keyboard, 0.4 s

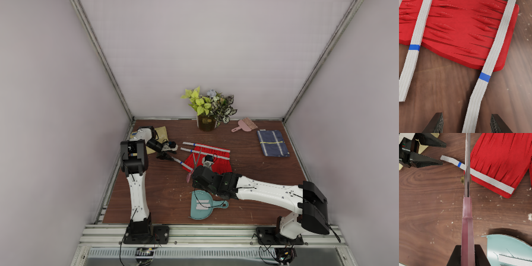R -9 733 314, -41 76 52, 88 47 0, 9. L -160 857 509, 72 68 -14, -19 -1 -98, 43. Camera 895, 0 78 63, 100 0 0

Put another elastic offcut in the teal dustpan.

R> x9 L> a8 f9 s1 l1
